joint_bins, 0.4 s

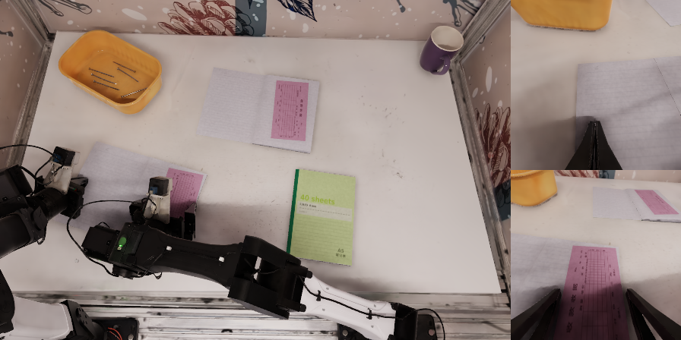R joints 75 154 131 -66 55 82, 272 147 23, 78 -21 -59, -21 -97 7, 85. L joints 26 92 28 11 32 36, 328 358 17, 68 -26 -69, -38 -93 -2, 0. Camera -1 -3 854, 39 -4 -92, -2 -100 3

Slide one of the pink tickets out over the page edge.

128 129 138 118 128 129 254 128 128 128 128 128 128 0
